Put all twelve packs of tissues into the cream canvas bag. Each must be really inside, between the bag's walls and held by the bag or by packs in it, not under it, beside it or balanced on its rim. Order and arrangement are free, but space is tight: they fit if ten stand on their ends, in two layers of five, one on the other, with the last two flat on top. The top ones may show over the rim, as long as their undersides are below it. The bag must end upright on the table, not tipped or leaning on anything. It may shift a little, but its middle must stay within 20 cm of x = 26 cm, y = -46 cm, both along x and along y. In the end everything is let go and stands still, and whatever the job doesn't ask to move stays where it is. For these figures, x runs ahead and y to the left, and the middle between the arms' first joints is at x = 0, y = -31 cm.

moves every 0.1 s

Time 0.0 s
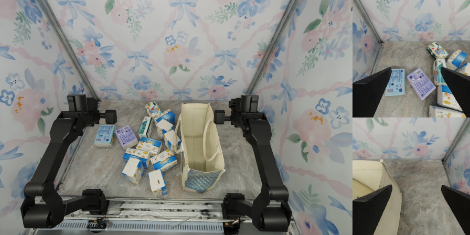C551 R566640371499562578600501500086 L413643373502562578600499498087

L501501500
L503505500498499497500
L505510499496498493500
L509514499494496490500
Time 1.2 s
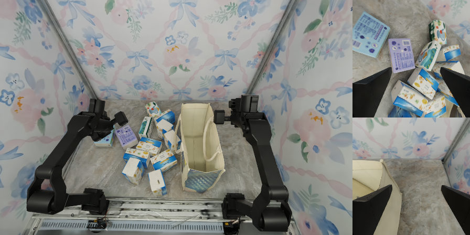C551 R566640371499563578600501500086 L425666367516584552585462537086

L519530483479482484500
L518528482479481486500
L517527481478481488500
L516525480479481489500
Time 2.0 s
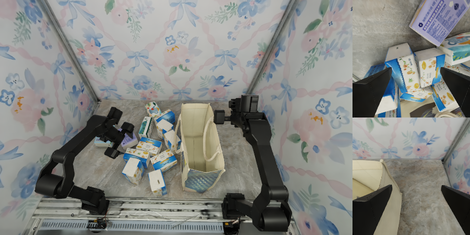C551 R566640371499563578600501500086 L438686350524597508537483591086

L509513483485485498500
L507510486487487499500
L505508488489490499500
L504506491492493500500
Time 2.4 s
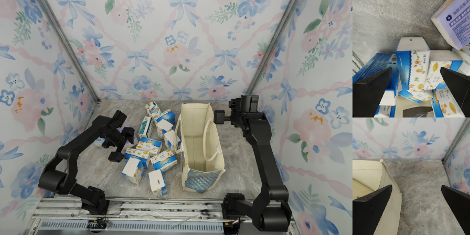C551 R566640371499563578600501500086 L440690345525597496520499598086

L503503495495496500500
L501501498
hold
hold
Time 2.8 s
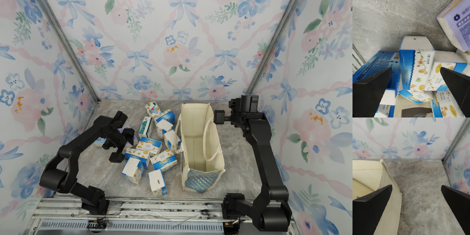C551 R566640371499563578600501500086 L441690344524597494518502598086

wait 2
L501506500500500500495
L502512499500500500495
L501515499
L501515500500501500500
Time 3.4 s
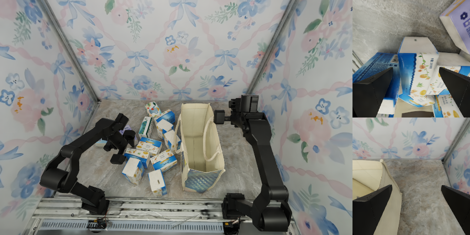C551 R566640371499563578600501500086 L441694343524597494518502598081

L501515500
L501515500
L501515500
L501513501500501500500
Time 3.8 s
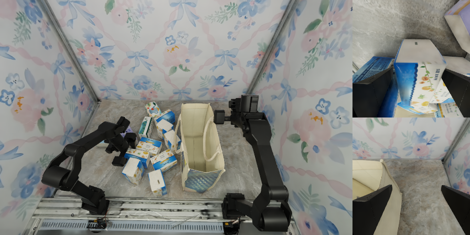C551 R566640371499563578600501500086 L441701343524597494519502598081

L500511500
L500509501
L500505500501500500460
L500501501501500500460
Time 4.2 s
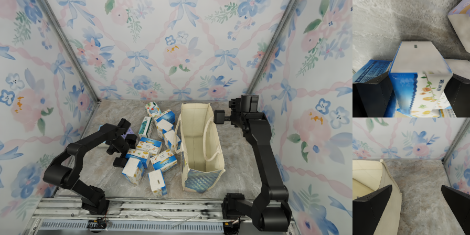C551 R566640371499563578600501500086 L441704343524597494519502598059

L500500501500500500460
L500499501500500500460
L500499501500500500460
L500500501500500500460
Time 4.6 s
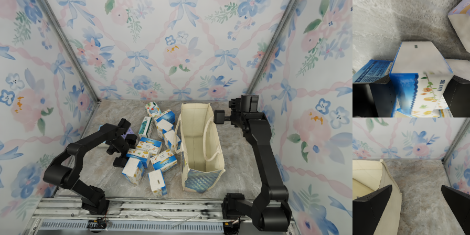C551 R566640371499563578600501500086 L441704343524597493519502598051

R496495496501495497500 L500491500
R491490491503490493500 L500483499
R488485487504486490500 L501476501
R487485486504485489500 L500475501500500499490
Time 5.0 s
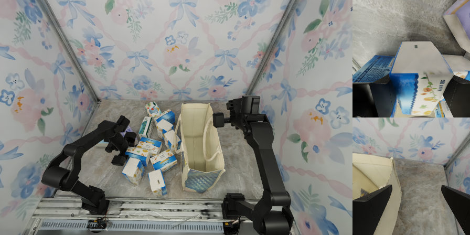C551 R563637367494560579599492514086 L441697343524597493519502598051

R486485486505485489500 L500476502501500498490
R486486486505485488500 L500478502501499498490
R488488487505486489500 L501482502501500498490
R490490489504488491500 L501484502501500498490
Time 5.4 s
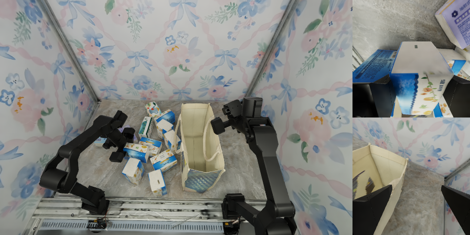C551 R558632362486557581591476533086 L442689344527596495519500598051

R491492491503491493500 L501486502501500498490
R491493491503491493500 L502486502502499498490
R491492490504490493500 L503486502502499497490
R492492491504491493500 L503487502502499497490
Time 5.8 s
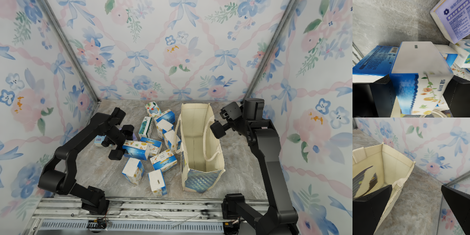C551 R554629359480555581583466543086 L442684345530595497518497598051

R492493491504491493500 L503487501
R491492490504490492500 L504487501502500498490
R492493491504491493500 L504488501503500497490
R492493491504491493500 L505487501503499497490
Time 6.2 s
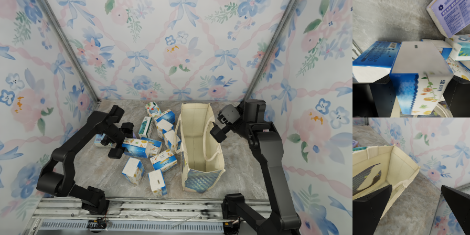C551 R551626355475553581574456552086 L444679346533594500517494598051

R492493490504490493500 L506486501503499497490
R492494492504492494500 L505488501503500497490
R492493491504492494500 L506489501503500497490
R491493490504491493500 L507488501504499496490
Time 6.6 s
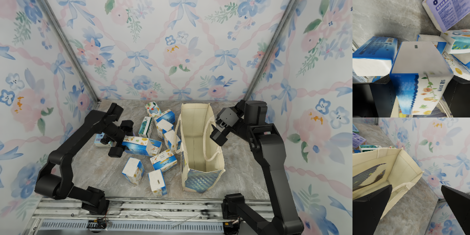C551 R547624352469551580563448558086 L446675346537593504516489598051

R492493490505490492500 L508486500505500496490
R491493490505489492500 L509487500505500496490
R491493489506489492500 L509487500505500496490
R490493489506489492500 L509488500505499496490
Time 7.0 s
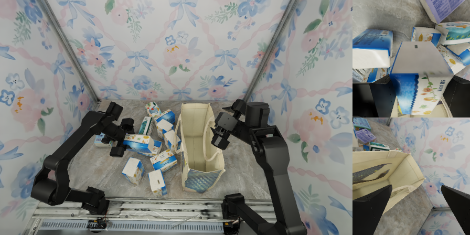C551 R544621348463550578547437562086 L449670346542590510515482597051

R490493489505490492500 L509488500505499496490
R491493489505490492500 L510489500505500495490
R493494492504492494500 L507492500504500496490
R494494492505492494500 L508492499504500497490
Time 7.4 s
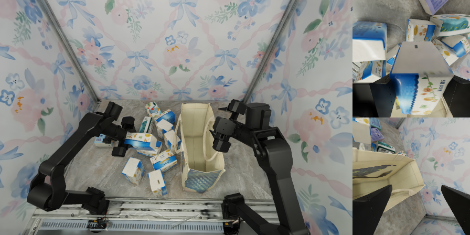C551 R541619344458549576533430563086 L452666346546587516513476596051

R493495491505491494500 L509491499504500496490
R492495491505491494500 L510490499504500496490
R492494491505491494500 L509491499504500496490
R493494492505492494500 L509492499505500496490
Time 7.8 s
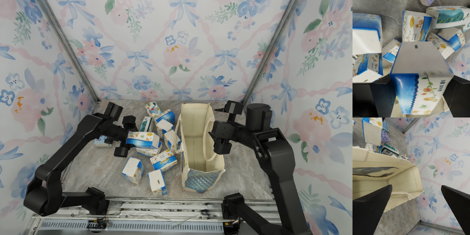C551 R537618341452548574520424562086 L456663346550584521512470595051

R494496493504493494500 L508493500504500496490
R495496493504494495500 L507494500503500497490
R495495493504494496500 L506494499503500497490
R496496495503494497500 L506494499503500497490
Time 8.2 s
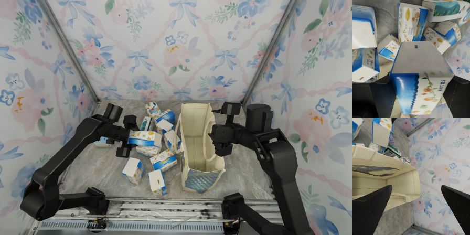C551 R535616339449548572509420559086 L459661346554580525510465593051

R496496495503495497500 L506495499503500497490
R496498495503496497500 L506495500503500498490
R496498496503496497500 L505496499502500498490
R497498496502496497500 L504496499502500498490
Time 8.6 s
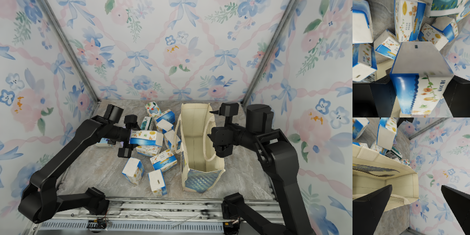C551 R533615337446547570501417556086 L461659346557577528508461592051

R498497497502497498500 L503497500
R498498497502497498500 L503498500501500498490
R497498497502497498500 L503496500502500498490
R497497496502496498500 L503497499502500498490
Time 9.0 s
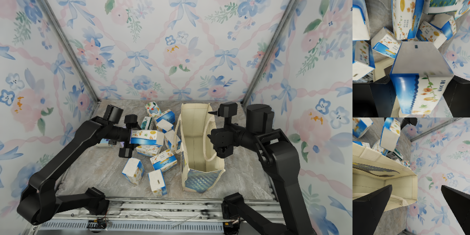C551 R532614336444547568496416554086 L462658346558575530507458591051

R497497496502496498500 L504496499502501498490
R498498496503497498500 L504497500502501498490
R497498496503497498500 L504496500
R497498496502497497500 L504496499502500498490
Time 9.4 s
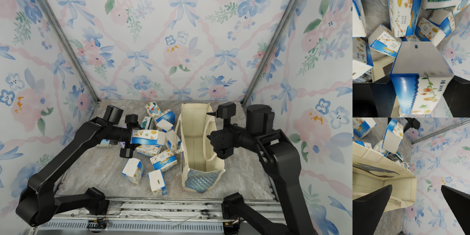C551 R531614334442547567491415552086 L464657346560573531507456590051

R498497497502497497500 L504496500502500498490
R499497498502497498500 L503497500
R499498499 L501498500
hold
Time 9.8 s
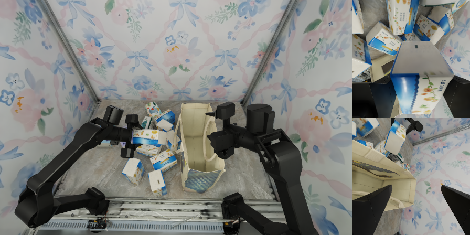C551 R531613333441547566487414549086 L465656346561572532506455589051

hold
hold
hold
L512489499506501493490
L524478498512502487490
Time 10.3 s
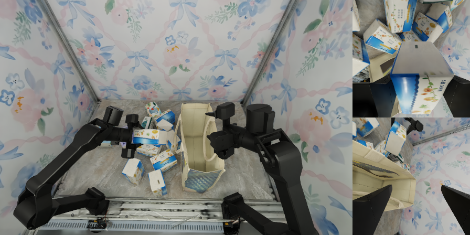C551 R530613333441547566487414549086 L468653345565567535504450587051

L529472497514504485490
L528471498514504485490
L528471500514505486490
L529470500513506486490
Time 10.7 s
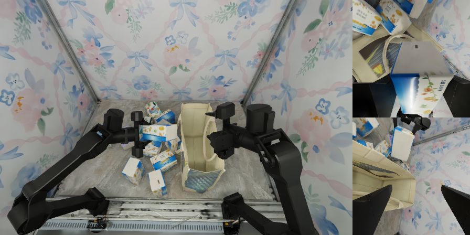C551 R530613333441547566487414549086 L478644345578547541498436577051

L532469501514506488490
L536470502514506489490
L541470504515506489490
L544469505516506489490
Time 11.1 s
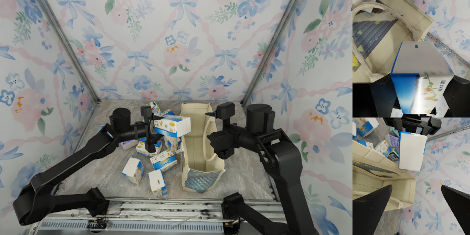C551 R530613333441547566487414549086 L495630347588522541492421561051

L530481504511504493490
L516492502506502497490
L508498502
L508499502502500499490
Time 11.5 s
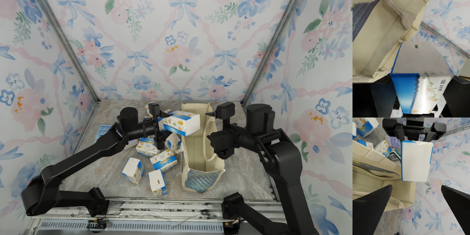C551 R530613333441547566487414549086 L502627347591515539490417555051

L507497501
L507499501502501499490
L505498501
L505499501501501499490
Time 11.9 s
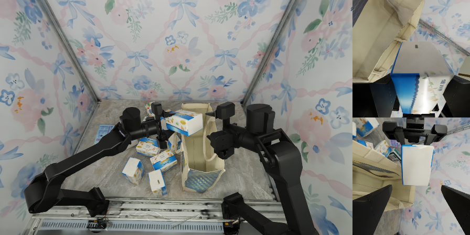C551 R530613333441547566487414549086 L505626348591513539489416553051

L505499501501501499490
L505499501502500499490
L504499501
L505498500501501499490
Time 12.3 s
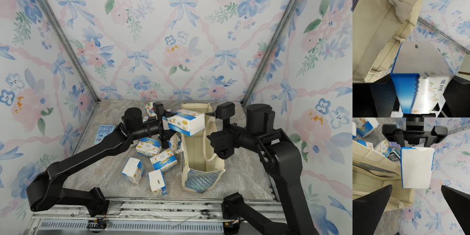C551 R530613333441547566487414549086 L507626348592511539488415552051

L505499501
L504499501501501499490
L505498501
L505500501502500499490
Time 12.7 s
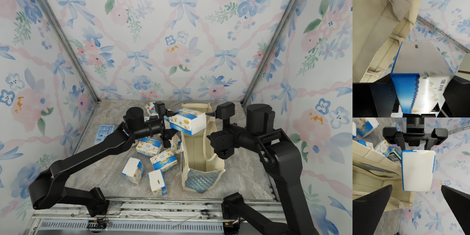C551 R530613333441547566487414549086 L508625348592510538488415551051

L505499501
L503500500
hold
hold
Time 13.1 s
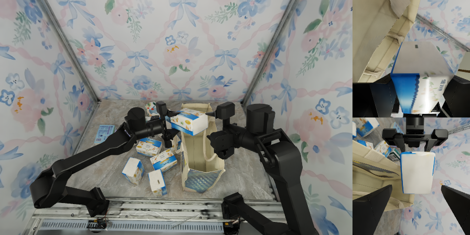C551 R530613333441547566487414549086 L510625348592508538487414550051

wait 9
R497502504
R494505508
R492507512
R492507512
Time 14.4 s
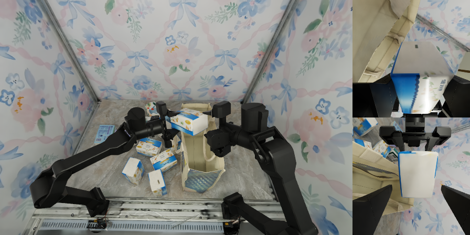C551 R528615336441547566487414549086 L510625348592509538487414550051

R492507511
R492507511
R492507511
R493506510
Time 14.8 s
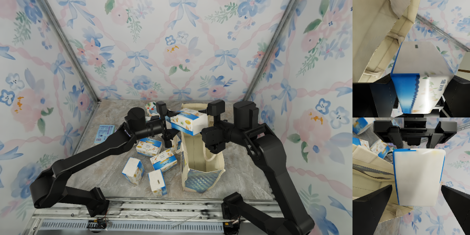C551 R525617341441547566487414549086 L510625348592509538487414550051

R495504505
R498501502
R500500501500500501460
R500500501500500501460
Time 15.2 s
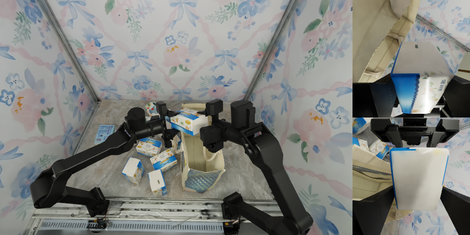C551 R524618342441547566487414549063 L510625348592508538487414550051

R499501500500500500460
R500500499500500500460
R500499500500500501460
R500500500500500500460
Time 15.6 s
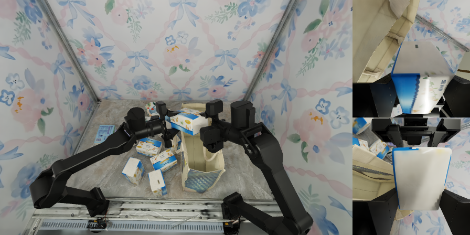C551 R524618342441547566487414549052 L509625348592508538487414550051

R500500500500500500460
L500500501500500500536
L500500501500500500536
L500500500500500500533
